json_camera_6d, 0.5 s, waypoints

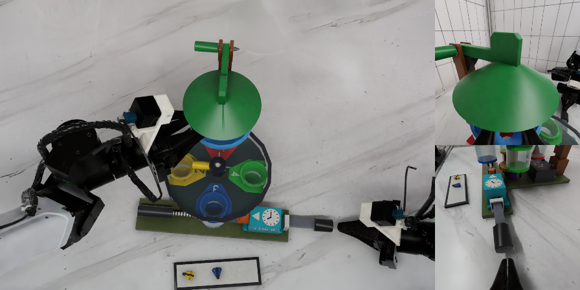R 227 146 843, -88 -6 46, 26 -88 39, 0. L -29 -31 720, 90 -39 20, 43 82 -36, 25. Camera 853, 1 -41 -91
{"right": {"position": [0.227, 0.146, 0.843], "rotation": [-0.384, -0.468, -0.796, 0.264, -0.882, 0.391], "gripper": 0.000}, "left": {"position": [-0.029, -0.031, 0.720], "rotation": [0.023, -0.414, -0.910, 0.434, 0.824, -0.364], "gripper": 0.025}}

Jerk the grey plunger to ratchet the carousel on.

{"right": {"position": [0.220, 0.146, 0.842], "rotation": [-0.385, -0.473, -0.793, 0.259, -0.880, 0.399], "gripper": 0.000}, "left": {"position": [-0.054, -0.022, 0.711], "rotation": [0.010, -0.400, -0.916, 0.439, 0.825, -0.355], "gripper": 0.026}}
